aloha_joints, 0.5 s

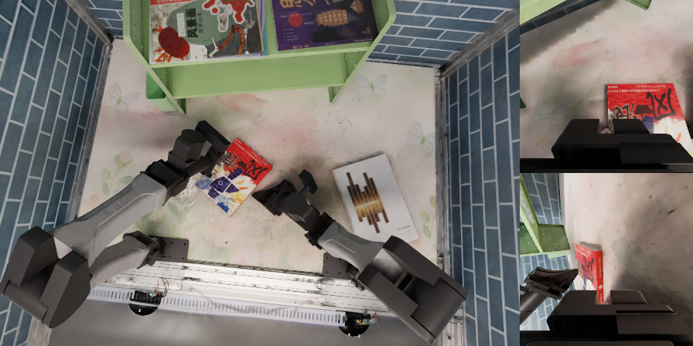R joints 53 97 20 44 -1 90, 184 17 11, 49 67 -56, -33 -44 -83, 0. L joints -26 85 38 -6 6 9, 284 155 16, 50 -35 -79, -59 -81 -1, 0. Camera 144 1 756, 15 1 -99, 9 -100 0
[-0.446, 1.476, 0.664, -0.106, 0.104, 0.149, 0.00, 0.927, 1.692, 0.344, 0.760, -0.015, 1.572, 0.00]

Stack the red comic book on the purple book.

[-0.447, 1.470, 0.670, -0.108, 0.107, 0.142, 0.00, 0.929, 1.706, 0.363, 0.766, -0.004, 1.576, 0.00]
